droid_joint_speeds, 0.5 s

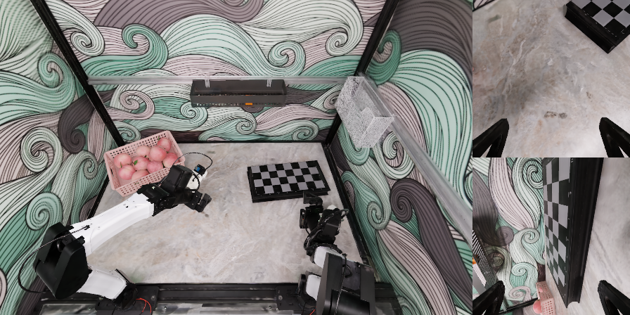R joints -19 70 7 42 -23 82, 314 -341 104, 94 10 -32, -32 -2 -95, 94. L joints -34 85 61 -28 0 0, 325 77 153, 51 -36 -78, -57 -82 0, 94. Camera -124 -68 902, 65 0 -76, 0 -100 0

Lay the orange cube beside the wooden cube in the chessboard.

[0.00, 0.00, 0.00, 0.00, -0.01, -0.01, 0.00, 0.00, 0.00, 0.00, 0.00, 0.00, 0.00, 0.00]
